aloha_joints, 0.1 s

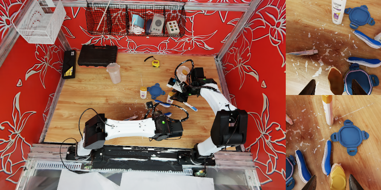R joints 6 92 66 -47 -36 -61, 329 -176 121, 19 61 -77, 95 -31 -1, 50. L joints -81 117 99 -77 -39 -97, 170 -45 129, 62 17 -77, 28 -96 1, 52. Camera -112 -10 908, 48 1 -88, 4 -100 1
[-1.419, 2.034, 1.732, -1.343, -0.689, -1.699, 0.56, 0.106, 1.613, 1.151, -0.818, -0.625, -1.064, 0.53]

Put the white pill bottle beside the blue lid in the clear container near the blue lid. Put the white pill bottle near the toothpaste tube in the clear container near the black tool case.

[-1.416, 2.063, 1.737, -1.332, -0.684, -1.694, 0.55, 0.095, 1.619, 1.149, -0.802, -0.627, -1.073, 0.53]
